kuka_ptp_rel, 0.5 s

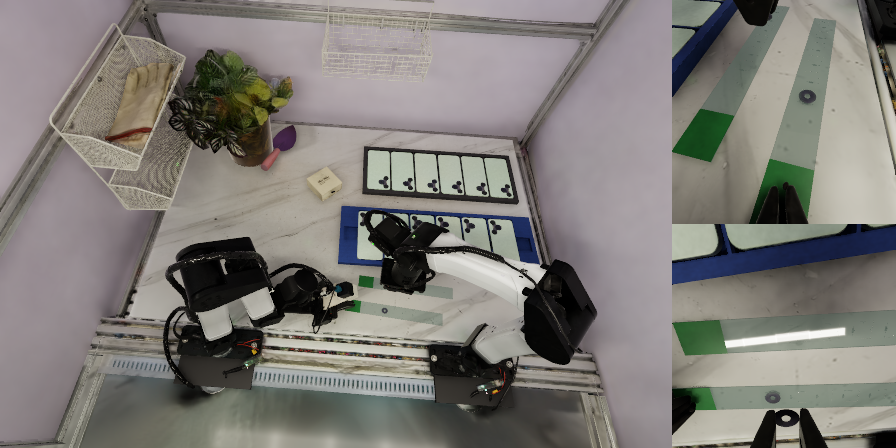R joints 49 85 55 -59 0 57, 154 -116 71, 1 2 -100, -12 -99 -2, 13. L joints -60 100 9 60 17 11, 117 -3 14, 16 -86 -49, -98 -18 -1, 3. Camera -158 34 919, 49 1 -87, 7 -100 2

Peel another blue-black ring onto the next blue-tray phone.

R: PTP_REL {A1 -9.96, A2 11.42, A3 11.88, A4 -0.10, A5 -0.06, A6 -10.14}
R: GRIP(6.2)
L: PTP_REL {A1 -0.09, A2 0.07, A3 0.11, A4 -0.02, A5 -0.08, A6 -0.05}
L: GRIP(3.7)
